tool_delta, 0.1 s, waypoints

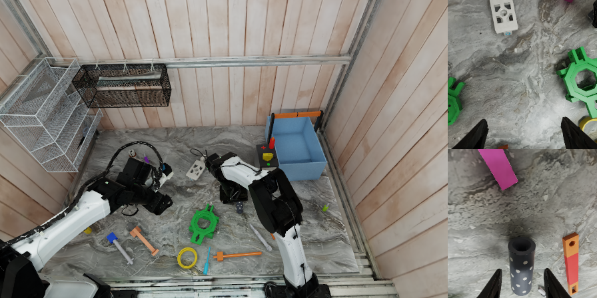R 33 869 442, 25 97 -1, 97 -25 2, 47. L -238 756 404, 29 87 39, 79 1 -61, 79. Camera 903, -2 78 63, 100 3 0

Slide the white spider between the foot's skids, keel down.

R496500478499501501501 L551484562505521494501
